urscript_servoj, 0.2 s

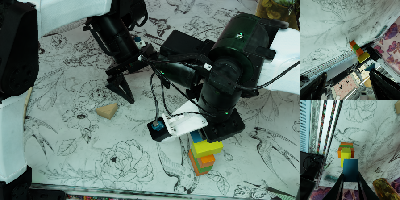R joints 64 85 79 -82 6 -50, 128 -85 180, 10 -2 -99, 91 40 9, 29. L joints -31 114 93 -81 43 -24, 233 35 144, -47 -52 -71, 13 -84 53, 93. Camera -158 12 701, 55 3 -83, 6 -100 1
servoj([1.1190, 1.4829, 1.3704, -1.4281, 0.1106, -0.8702]) # right
rq_move(178) # right
servoj([-0.5339, 1.9955, 1.6258, -1.4141, 0.7588, -0.4269]) # left
rq_move(7) # left

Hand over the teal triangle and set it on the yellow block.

servoj([1.0813, 1.4749, 1.3471, -1.4413, 0.0397, -0.8457]) # right
rq_move(255) # right
servoj([-0.5429, 2.0168, 1.6323, -1.3877, 0.7146, -0.3790]) # left
rq_move(6) # left
